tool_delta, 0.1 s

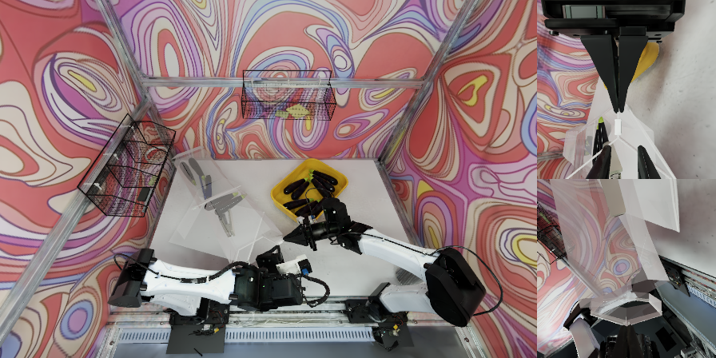R 66 706 326, -95 30 -10, 31 80 -51, 2. L 32 693 274, 27 46 85, 30 80 -53, 21. Camera 892, 0 77 64, 100 0 0

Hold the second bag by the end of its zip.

R500500500500500500498 L501500504503500502501
